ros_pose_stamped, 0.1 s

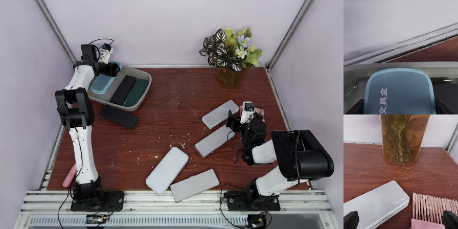R 362 -306 99, 96 -5 -26, -3 -100 7, 94. L 651 334 101, 69 -25 -68, -34 -94 -1, 74. Camera -111 10 846, 53 0 -85, 0 -100 0
right_pose: {position: {x: 0.3616, y: -0.3062, z: 0.0987}, orientation: {x: 0.795, y: 0.006, z: 0.605, w: 0.037}}
right_gripper: {position: 0.0941}
left_pose: {position: {x: 0.6509, y: 0.3344, z: 0.1010}, orientation: {x: 0.901, y: -0.162, z: 0.397, w: 0.067}}
left_gripper: {position: 0.0737}

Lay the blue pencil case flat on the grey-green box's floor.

right_pose: {position: {x: 0.3616, y: -0.3062, z: 0.0988}, orientation: {x: 0.795, y: 0.006, z: 0.606, w: 0.037}}
left_pose: {position: {x: 0.6498, y: 0.3345, z: 0.0733}, orientation: {x: 0.904, y: -0.161, z: 0.389, w: 0.068}}
left_gripper: {position: 0.0561}
